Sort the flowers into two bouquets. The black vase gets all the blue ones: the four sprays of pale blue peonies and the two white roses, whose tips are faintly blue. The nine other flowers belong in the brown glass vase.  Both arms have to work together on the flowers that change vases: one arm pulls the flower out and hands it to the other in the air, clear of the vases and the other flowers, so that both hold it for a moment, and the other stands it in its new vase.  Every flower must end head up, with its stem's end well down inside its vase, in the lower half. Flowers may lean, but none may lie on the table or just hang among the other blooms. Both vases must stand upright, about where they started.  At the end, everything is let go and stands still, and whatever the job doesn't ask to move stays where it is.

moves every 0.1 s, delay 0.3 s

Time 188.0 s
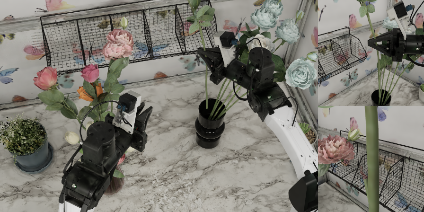C554 R530747474421501562562500579002 L494731414550509586586501450021

R500544498503499496500
R500532492507498498500
R501507489510498501500
R500502487512498501500
R497505485513498500500
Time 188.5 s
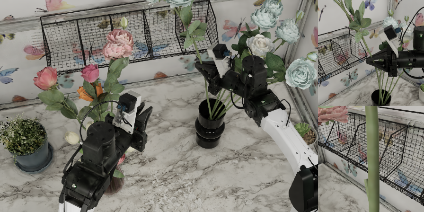C554 R529768477421513560561498579003 L494731414550509586586501450021

R498504486511498500500
R496512487510498498500
R493516487511498498500
R494512487509498498500
R495516488510499497500
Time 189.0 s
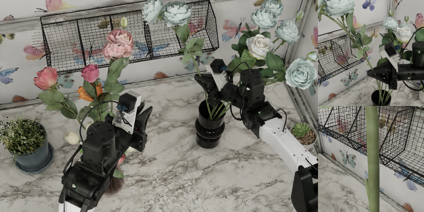C554 R530778475421512560560492580003 L494731414550509586586501450021

R496516490511499497500
R497513490510499498500
R497514492509499497500 L491503503499499501500
R497514494510499497500 L482506507497499503500
R497516494508499497500 L472511511493499504500
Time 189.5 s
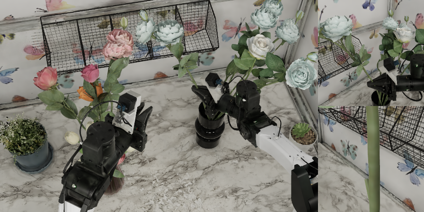C554 R528790473420514558557485581003 L494731414550509586586501450021

R497518495507499497500 L470515513491500505500
R497513496505499499500 L479518509491502505500
R497509497504499499500 L480523509489504506500
R497505497 L478523510488504506500
R497503497 L471522512488503506500
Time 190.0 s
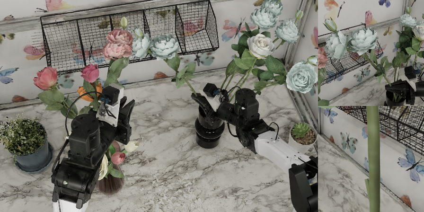C554 R528796472420513558555477580003 L482731419543513589590501457021

R497503497 L482520507489504505500
R497504497501500501540 L483522506488504505500
R497504497501500501540 L480522507488504505500
R497505497500500500537 L470523510488502505500
R498505497499500500516 L480523507489503504500
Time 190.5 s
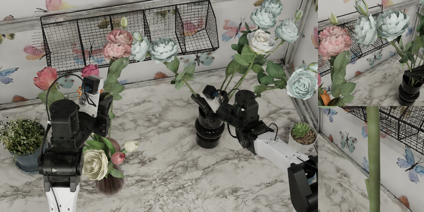C554 R528797472420513558554474580003 L470735425539524589592501460021

R503504497499500500509 L481526505488503503500
R507503496 L479527503488503503500
R510500495 L472525504488501504500
R515493491 L471532500488500503500
R520488488 L474538494488499502500
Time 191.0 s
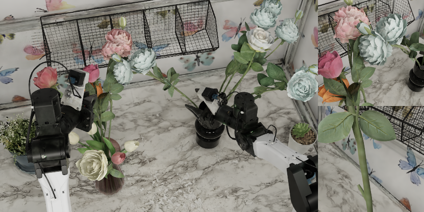C554 R527798471419512558554474580057 L458741430535537586592502461021

R522484486 L478538489489499501500
R523484483501500501500 L483530481495499501500
R524488481499499501500 L486524475499498502500
R526492479497499501500 L487524472502497502500
R526493479495499503500 L486520475504497503500
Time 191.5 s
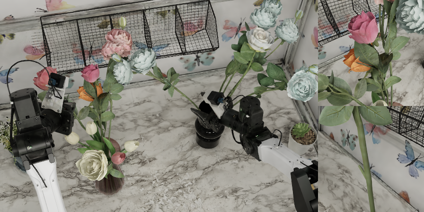C554 R532798468420512559555474580057 L443754431528551581595499468021

R526494478493499504500 L485521478505497502500
R525495477491499505500 L484524480504497502500
R518496482491499505500 L491517487504499501500
R516497482490499505536 L492517486504499502500
R516499483489499506536 L491519484504498502500
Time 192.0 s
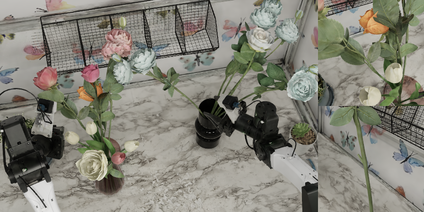C554 R542795462421510560557476579057 L435767419520554582597498477021

R521499481487500507520 L487527478502497501500
R516498484489500506500 L492518483502499501500
R512498485490499505500 L492518484503499501500
R510500487490499505500 L491523483503499501500
R512502487490499505500 L488531478502497500500
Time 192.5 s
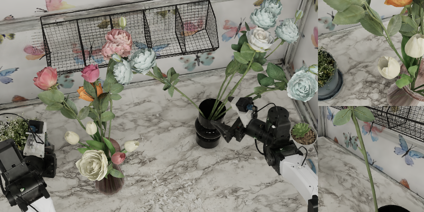C554 R549794457421510560559486580092 L427777412512554583599499486021

R510501489492499504500 L493521484
R506499490494499503500 L494519485502500501500
R503500492495499502500 L492522484502499501500
R502500493496499502500 L489531478501497501500
R502500494496499501500 L494523484
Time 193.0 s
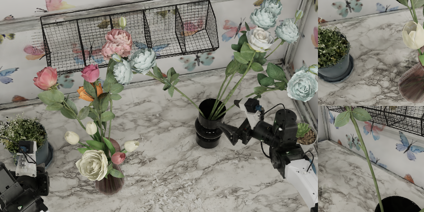C554 R553793454421510560560495580092 L421786404505554584600499495021

R502500495497499501500 L494522485502500501500
R502499496 L492523484503500501500
R502499497 L489531478502498500500
L495523485
L497521484501501501500
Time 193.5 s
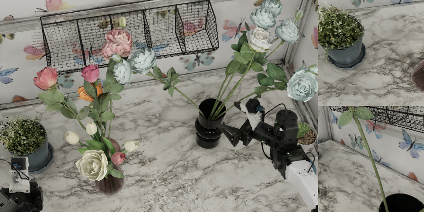C554 R553794452420511559559498581092 L414796396497554584600500503021

L497521481500501501500
L493528473499499500500
L496529469497499498500
L500529467495501496500
L503529467494502495500
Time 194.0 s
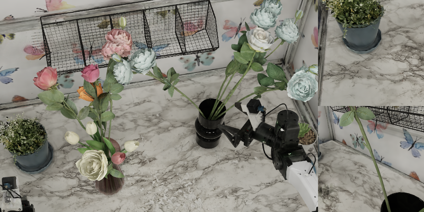C554 R553793452420511558559499581092 L407806387489555583599502512021

L507527465492503494500
L510523464491504494500
L511520462490504495500
L512513473492505496500
L500500500500500500500
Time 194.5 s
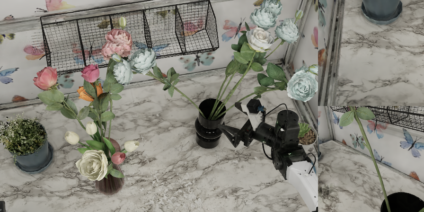C554 R553793452420511558559499581092 L400815372483563576598503519021

L500500500500500500500
L503497510
L504497504
L504497503
L504497503
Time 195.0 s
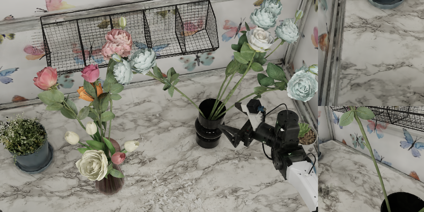C554 R553794452420511558559499581092 L399818367483567573598503520021

L507498506502501501540
L510497508502501501540
L514497511503501501540
L517498514503500501534
L522502517504500498524
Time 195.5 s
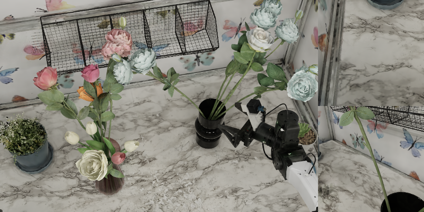C554 R553794452420511558559499581092 L400818368483566573598502520050

L526505518504500495508
L524506517503499495500
L521506515503498495500
L517507512502498495500
L513507509501497494500
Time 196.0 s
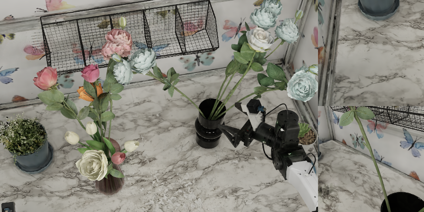C554 R553794452420511558559499581092 L406816374481562576598508518093

L511508507501497494500
L510508506500498495500
L510508505500498495500
L510508505500499496500
L510509505500499496500
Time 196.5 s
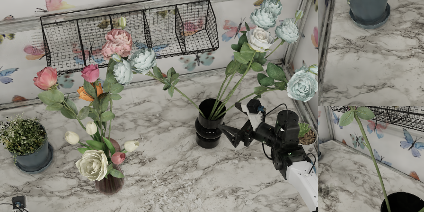C554 R553794452420511558559499581092 L411815378481560578598507519093

L509509504500499496500
L506508503499499496500
L503508501499499496500
L503508500499499496500
L503508500499500496500
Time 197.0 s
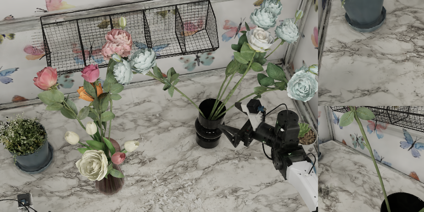C554 R553793452420511558559499581092 L414815380481559579598507519093

L503508499499500496500
L503507500499500497500
L503505500
L503503500
L501502500
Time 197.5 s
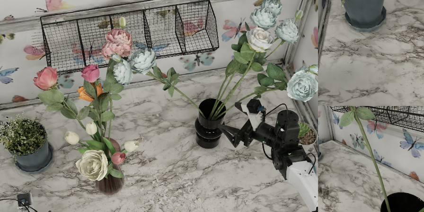C554 R553793452420511558559499581092 L414816381481559578598505520093

hold
hold
hold
hold
hold
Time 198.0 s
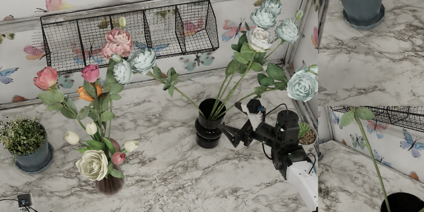C554 R553793452420511558559499581092 L415817381482560578598504520093

hold
hold
hold
hold
hold
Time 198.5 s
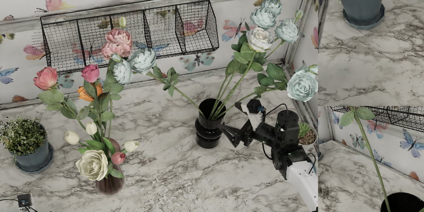C554 R553793452420511558559499581092 L415817381482560578598503520093

hold
hold
hold
hold
hold
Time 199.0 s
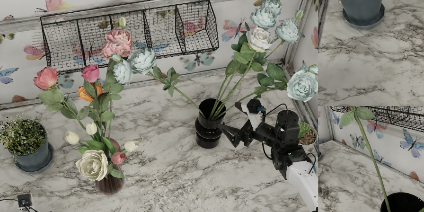C554 R553793452420511558559499581092 L415817381482560578598503520093

done
